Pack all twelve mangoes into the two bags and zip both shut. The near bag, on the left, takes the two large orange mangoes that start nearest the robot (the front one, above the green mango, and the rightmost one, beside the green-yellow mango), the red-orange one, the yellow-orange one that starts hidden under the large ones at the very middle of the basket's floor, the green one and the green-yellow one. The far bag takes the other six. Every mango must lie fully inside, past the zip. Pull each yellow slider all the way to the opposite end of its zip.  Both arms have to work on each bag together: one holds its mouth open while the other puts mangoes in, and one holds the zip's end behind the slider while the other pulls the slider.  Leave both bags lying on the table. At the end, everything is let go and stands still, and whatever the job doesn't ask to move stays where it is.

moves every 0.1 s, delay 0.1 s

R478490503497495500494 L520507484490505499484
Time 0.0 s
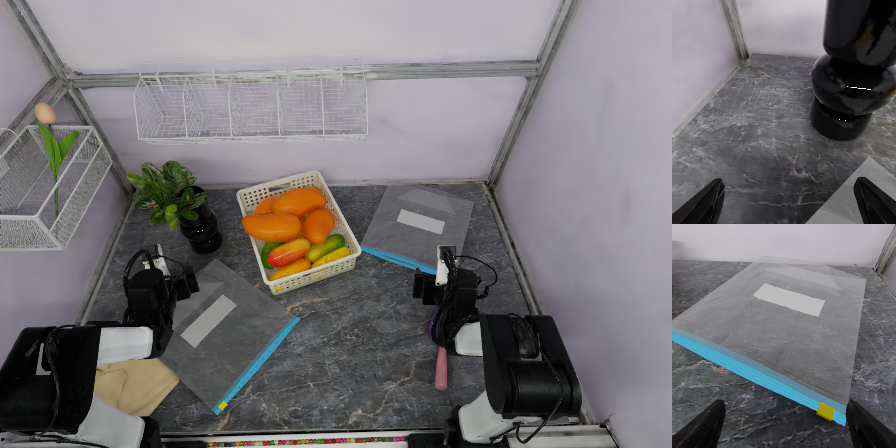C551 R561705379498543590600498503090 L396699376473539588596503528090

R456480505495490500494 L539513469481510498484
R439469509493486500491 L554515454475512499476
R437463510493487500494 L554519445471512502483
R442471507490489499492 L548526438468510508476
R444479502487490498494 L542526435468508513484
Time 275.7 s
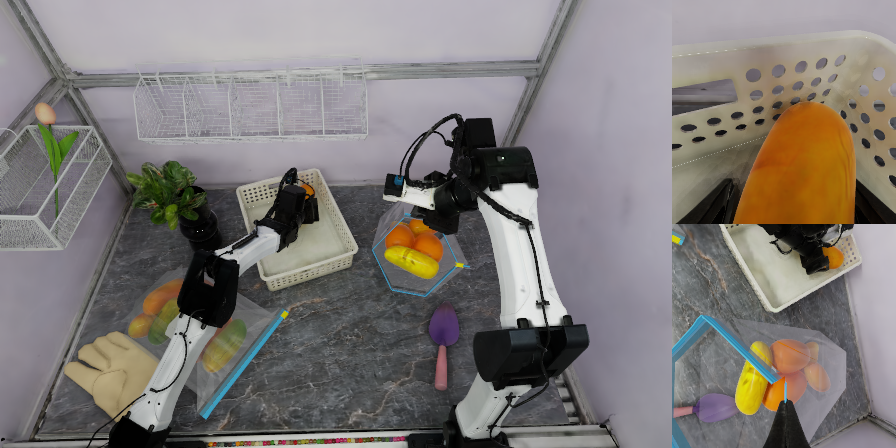C551 R538645372461584538520468593001 L472715445508550586599489497075

L503484501505500500500
L505487501505500500500
L507490500505500500500
L505492503504500500500
L505494506504500500500
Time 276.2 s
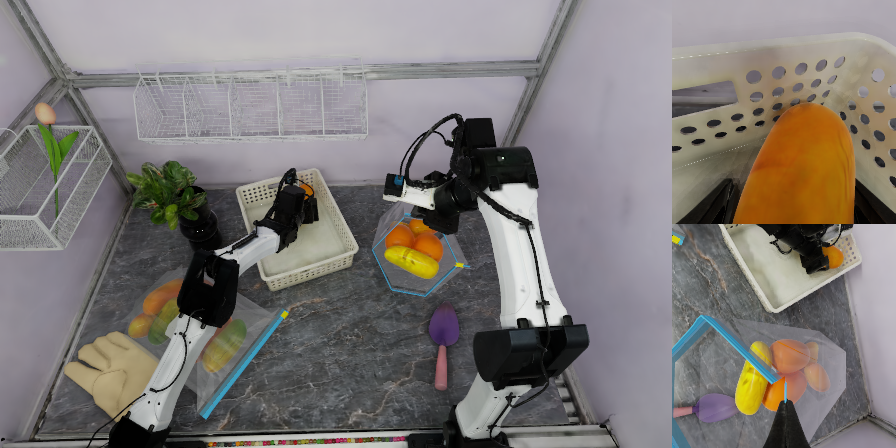C551 R538645372461584538520468593001 L472715446508548587599489496075

L504494506504500500495
L504495505504500500495
L503499503502500501493
L502499502502500501493
L502499503502500501493
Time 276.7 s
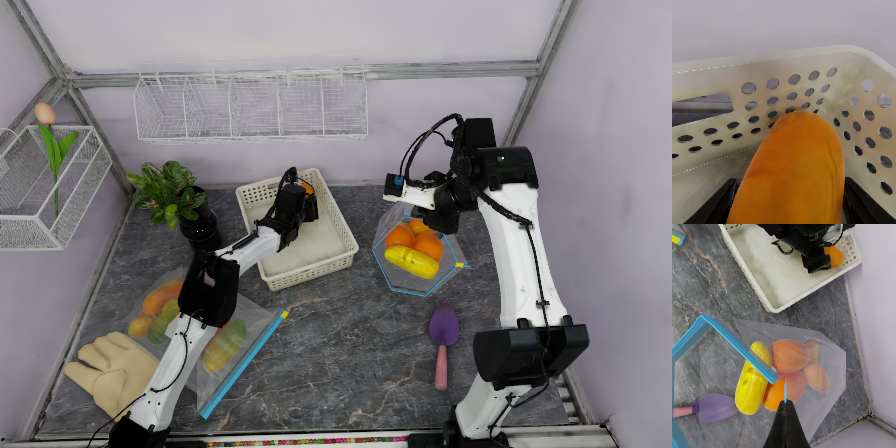C551 R538645372461584538520468592001 L473714446509547588599488496066

L502500502502500501493
L502500502502500501493
L501499502502499501493
L499499502502499501493
L499499502501499501493
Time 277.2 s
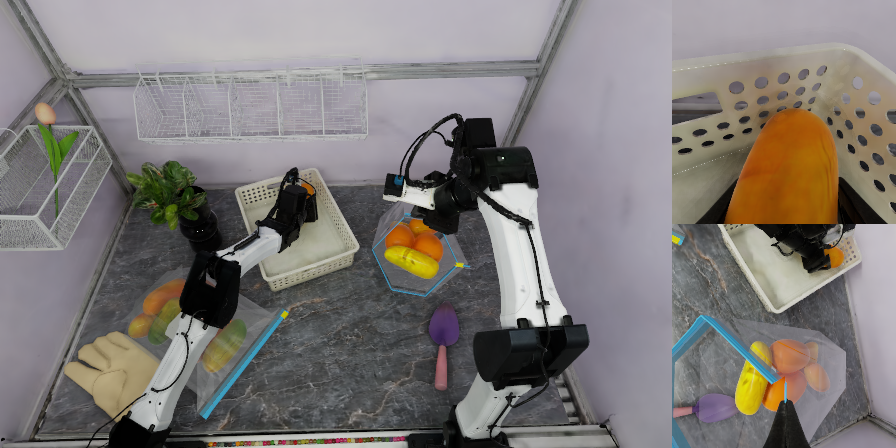C551 R538645372461584538520468592001 L474714447509546588599489496058

L499498501501500500493
L499498501501500500495
L499499500500500500495
L499499500500500500506
hold
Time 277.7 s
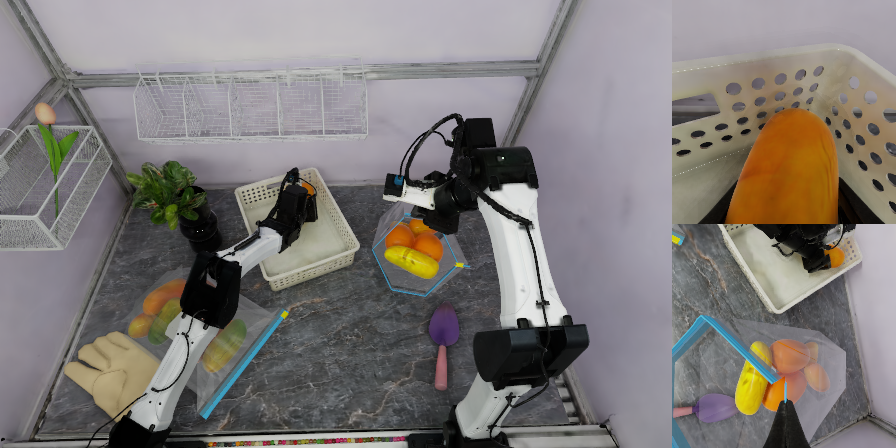C551 R538645372461584538520468592001 L474714447508545589599490496057

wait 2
L500493500
L500486500
L501478492501500499500
L502470485502500499500
L503450476505500498500
L506429472509500496500
L510411472513500494500
L511397474517500492500
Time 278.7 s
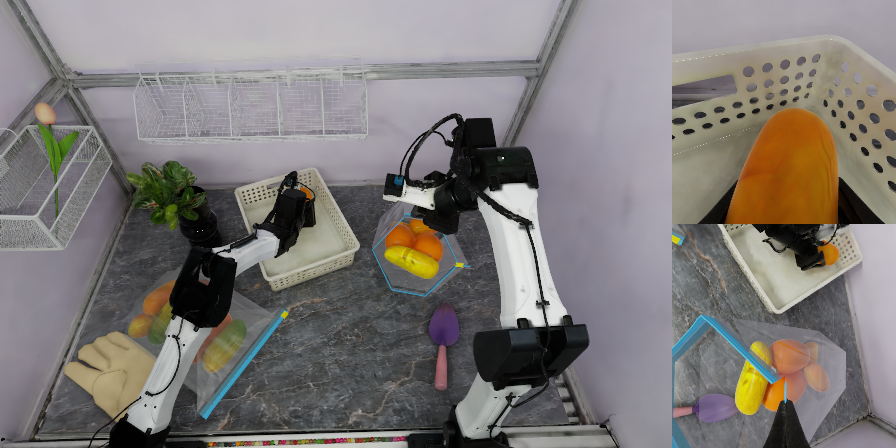C551 R538645372461584538520468592001 L473707438508546589600491496057

L514399469517502495500
L514411462514505499500
L519428448510510509500
L523442437507514517500
L522447430506516522500
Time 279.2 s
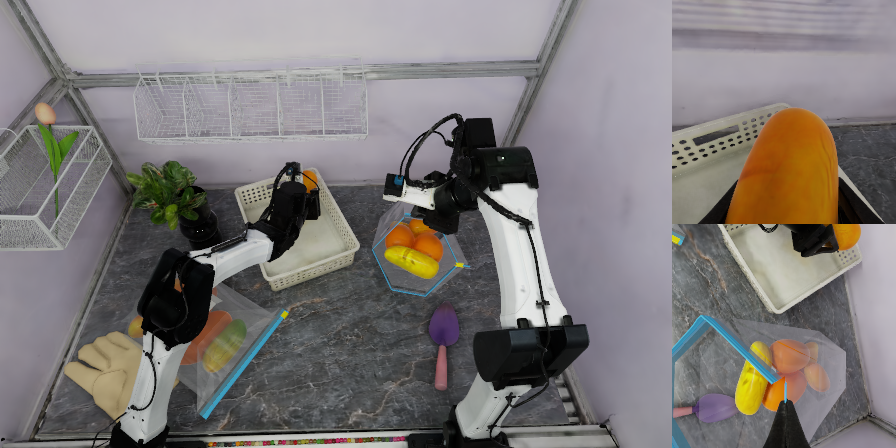C551 R538645372461584538520468592001 L480681422514534593599496486057

L519446428506517523500
L512445427506516524500
L506447427505515525500
L505452426505515526500
L505458425505516527500
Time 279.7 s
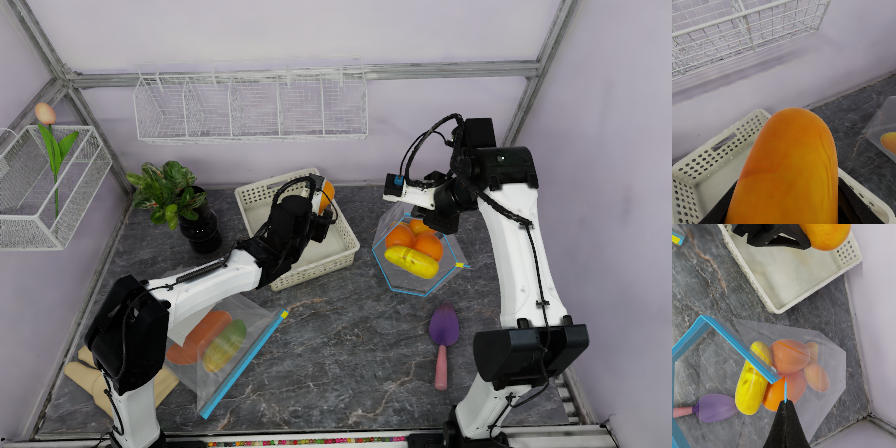C551 R538645372461584538520468592001 L489660394526531591591525466057

L506465425504516529500
L507470425504516530500
L513474426505517531500
L517478426506517532500
L526484431508518532500
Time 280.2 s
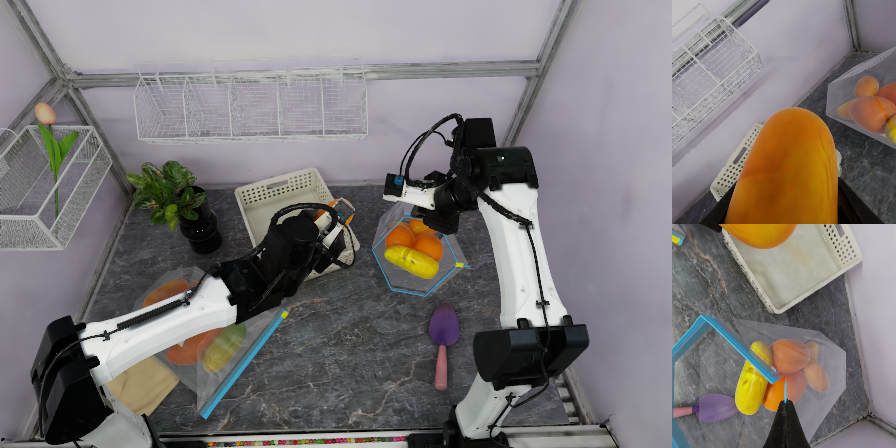C551 R538645372461584538520468592001 L498647365537534586567555450056

L534484437510518531500
L541490449511516529500
L548499459512514527500
L549515473510512525500
L546523480508510523500
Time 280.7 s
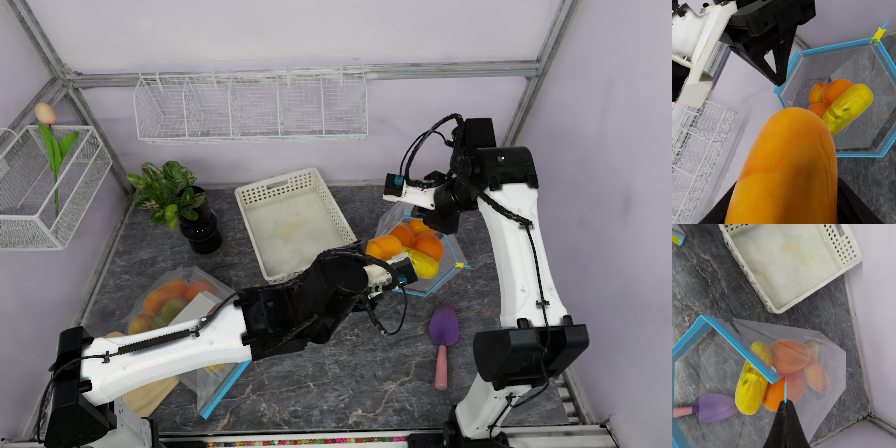C551 R538645372461584538520468592001 L520643343547535581533578447056

L540519487507509519500
L538511490507508514500
L523502493505505509500
L509497495503503505500
L499494497502501502500
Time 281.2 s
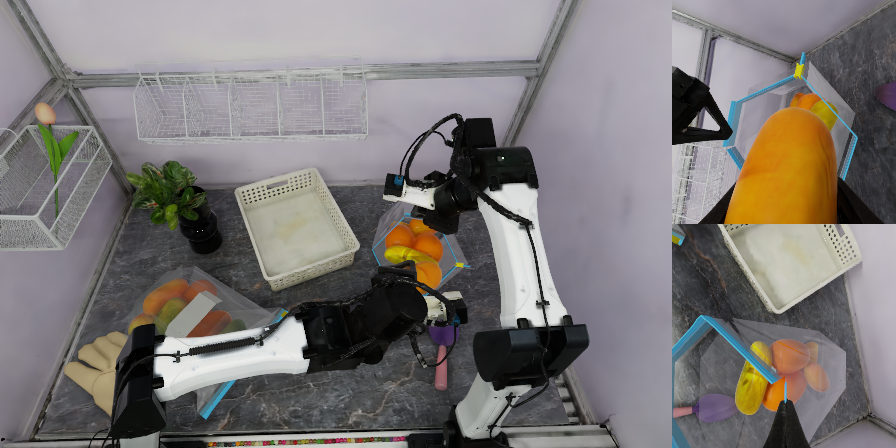C551 R538645372461584538520468592001 L535652340548538579512586451056

L497492498
L497492498
L497492498
L497492498
L498493498
L498493498
L498493498
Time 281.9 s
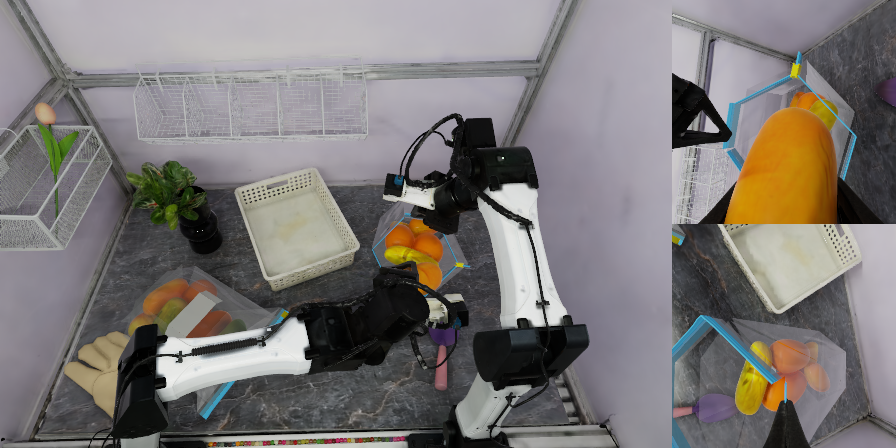C551 R538645372461584538520468592001 L534652340547538579511587452056

L498492498
L498493499
L498493500
L499495500
L499498500
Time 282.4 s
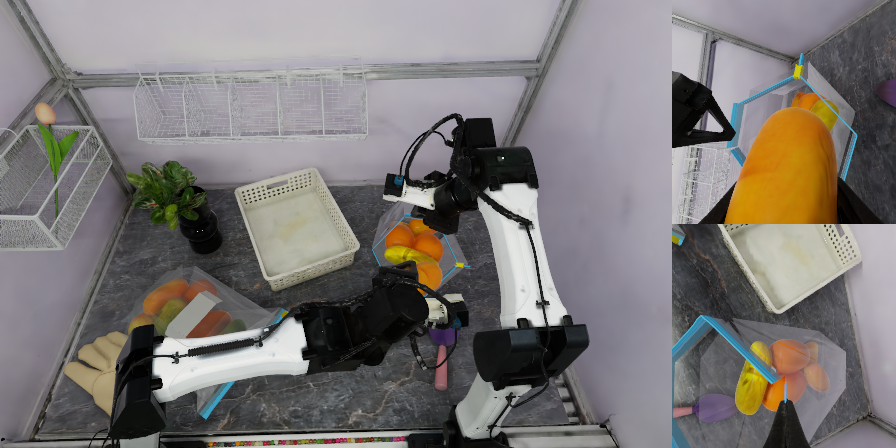C551 R538645372461584538520468592001 L534650339548538579511587452056

hold
hold
L500502501
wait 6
L501509507499507503500
L502516514499514506500
L506521520500518508500
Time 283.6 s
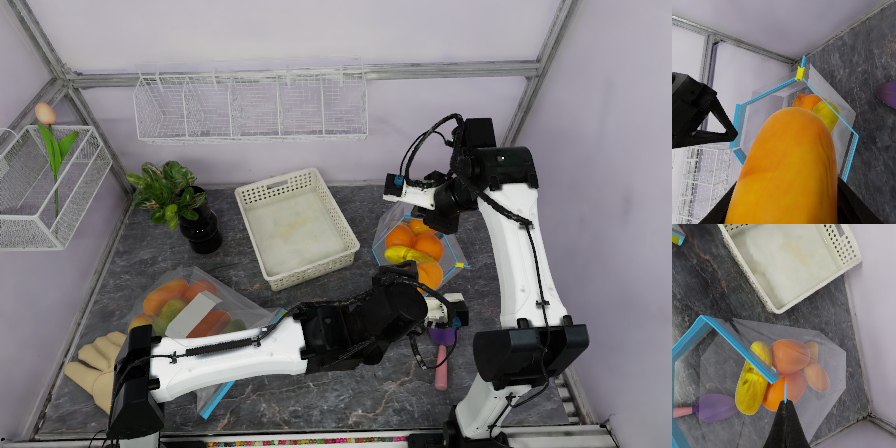C551 R538645372461584538520468592001 L534651340551539577508586450056

L509522524500518508500
L517518523501515505500
L525520521501512503500
L531524523501509503500
L533527527500507503500
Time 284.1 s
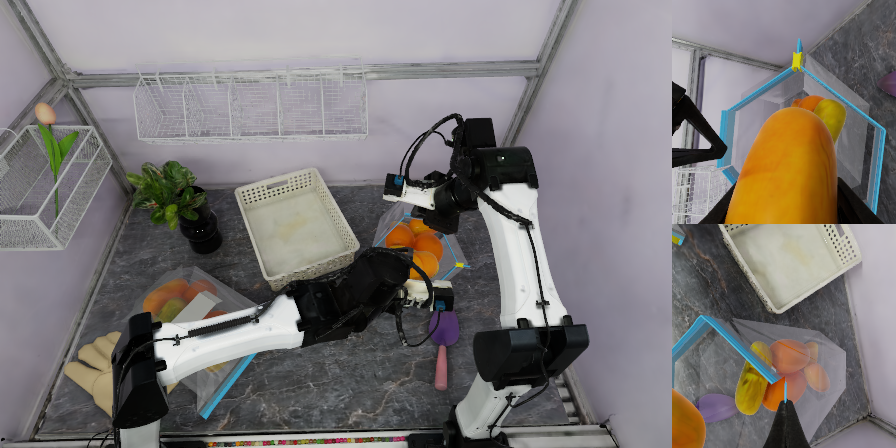C551 R538645372461584538520468592001 L536654350557541571499587450056

L530527529500505503500
L527525531500504502500
L526524530500504502500
L526526530500504503500
L525528530499503504500
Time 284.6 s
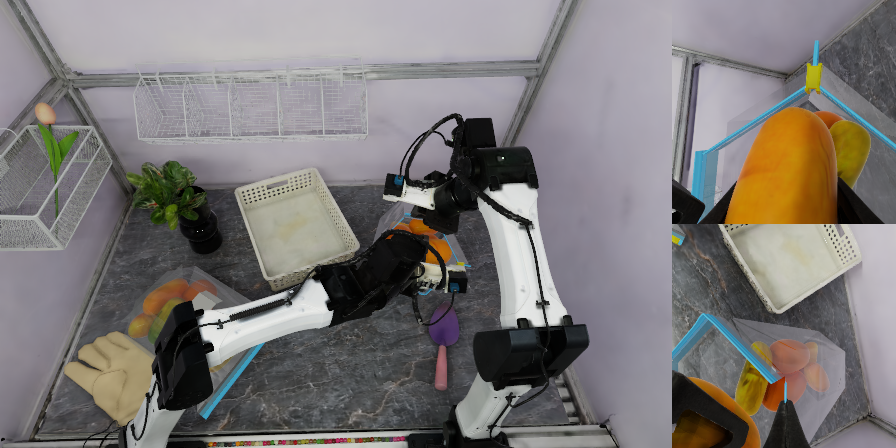C551 R538645372461584538520468592001 L545658362559540570499587451056

L524531529499503504500
L520531523499503505500
L515531518498504505500
L511527510498504505514
L508523506499504505513
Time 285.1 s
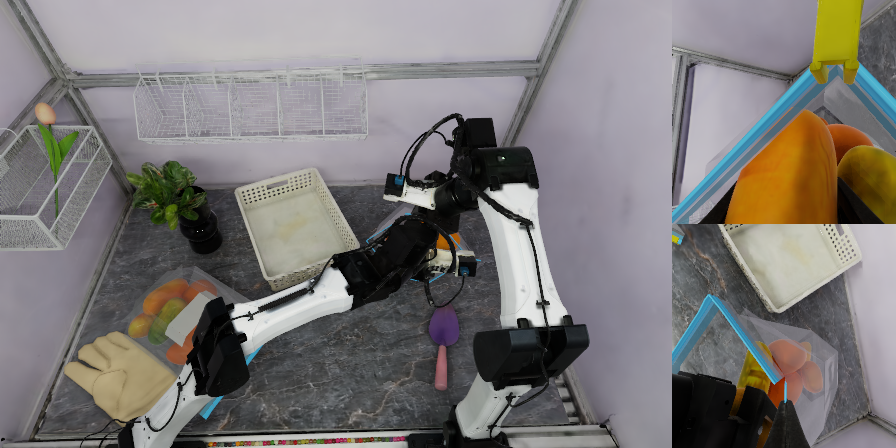C551 R538645372461584538521468592001 L551662371558540570499587451061

L507522503499504504508
R498501499 L507520502499504503500
R498501499 L507520502499504503500
R499501499 L507520502499504503500
L500515494499503503500
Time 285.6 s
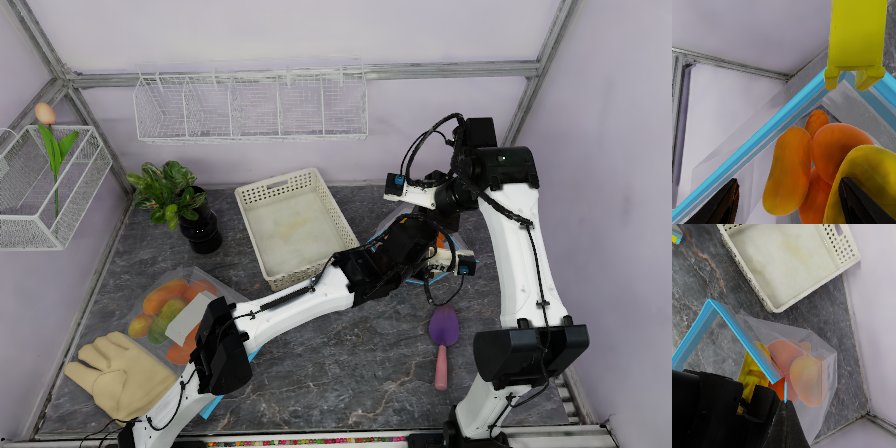C551 R538645372461584538521467592001 L551663371559541569497587451068

L492507486499502502500
L482498475
L473481466
L470461457502500497500
L469449453504499494500
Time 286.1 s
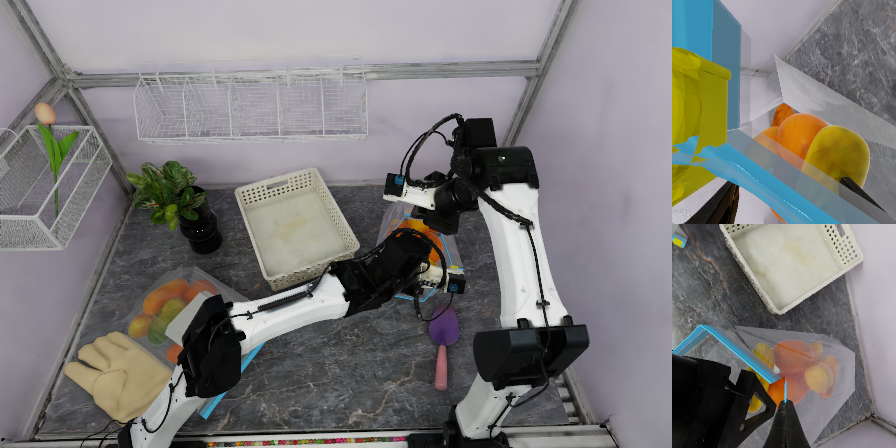C551 R537645371459584536521470593001 L546670363559547565490585448068

R503500503 L465453452503497495500
R506500504502500496500 L461467455501496499500
R506501504502500496500 L457474455500495500500
R504501501 L455474454500495500500
R502501500 L465480468500495500500
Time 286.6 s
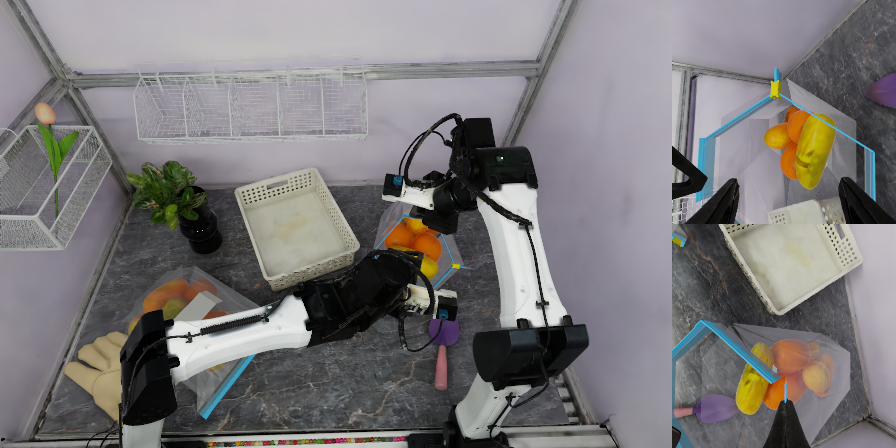C551 R537645372461584538519467592001 L536657344562544565492586450068

L476483484500495499500
L484492498500495499500
L487502501499495501500
L488502500499496501500
L488501500499496501500
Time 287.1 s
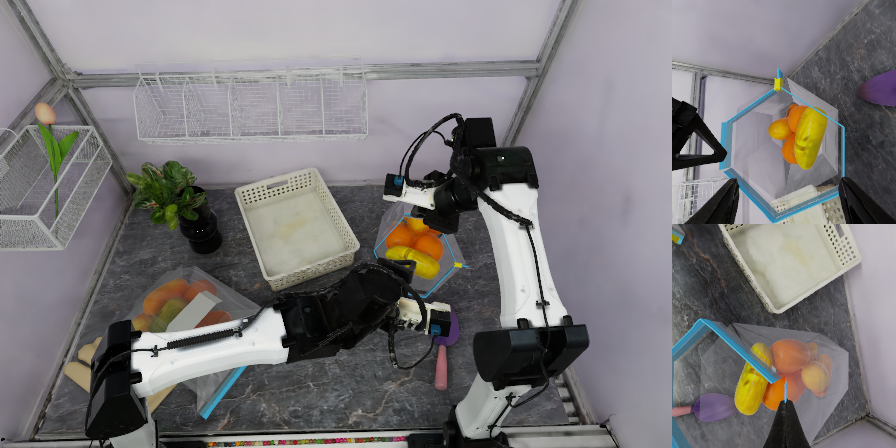C551 R538645372461584538520467592001 L533653339562542566493587451068

L489499500499496501500
L492495499
L495492499
L498494500
L500498500
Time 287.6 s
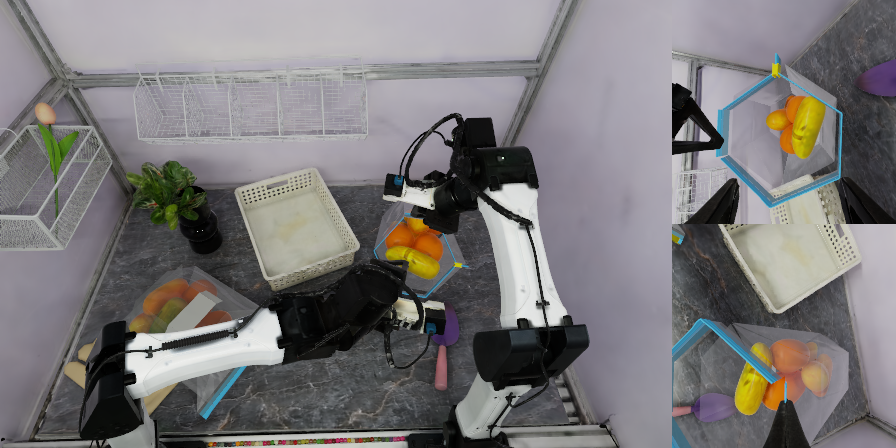C551 R538645372461584538520467592001 L530652339559543568495586450068

hold
L502502500
L501501500
L501501500
L502501500
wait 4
R499505498498505502500 L502502499492496492495
R499511496495510503500 L504502498484492484495
R499516494493514504500 L504503497478488478493
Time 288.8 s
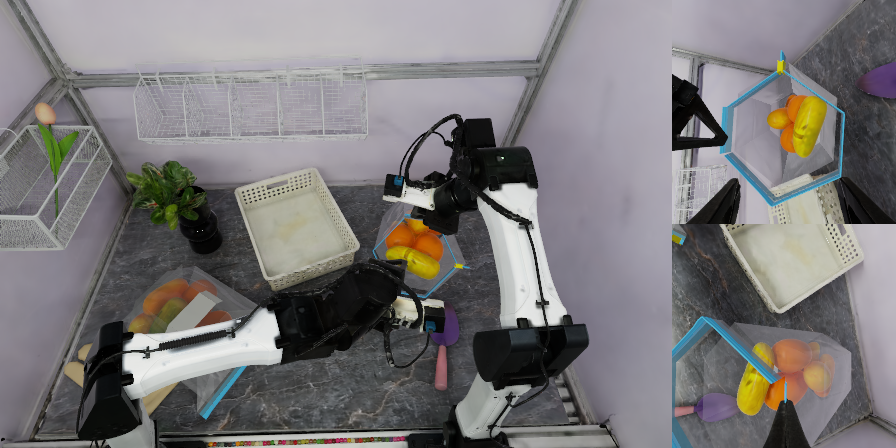C551 R538648372461585535523472593001 L529652339559543568501584446064

R499514493494515504500 L506503496474486475494
R499509493496516503500 L506503496472485474493
R499507493496517503500 L507503496471484473493
R498508493496517503500 L508506496471483473493
R499511494496518503500 L509509495470483474493
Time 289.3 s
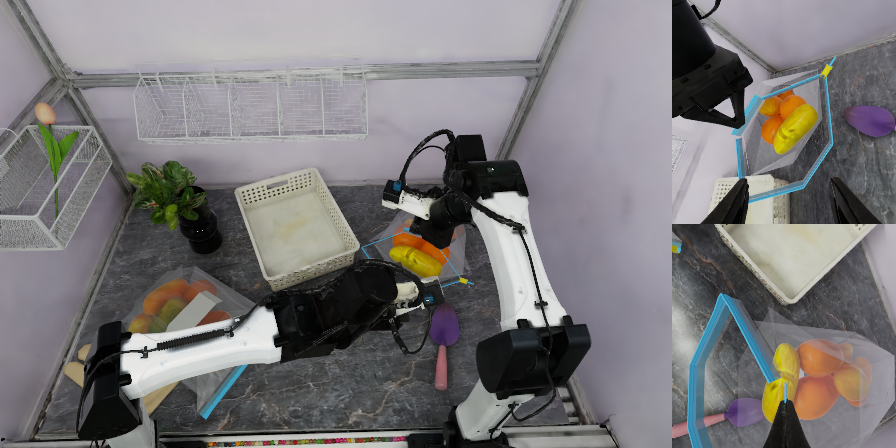C551 R538655369464588531541485590001 L530651339560545567537559428052

R500512494495518503500 L509510495470483474493
R500512494495518503500 L509509494470483474493
R500505496498513502500 L509508493470483474493
R500500498501509501500 L509507493470483474493
R499495499503505500500 L509508493470483475493
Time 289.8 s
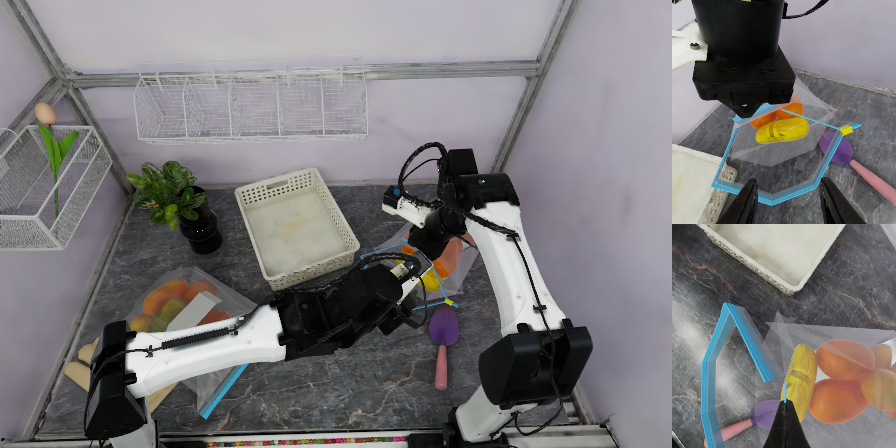C551 R538661366467590529557495582001 L531652338560548565566516427039

R499494499504502500500 L508509493470483475493
R499495498503501499500 L509509493470482476494
R499495498503501499500 L509509493470482476500
R499496498 L509509493470482476500
R500497499 L508510493470482477500
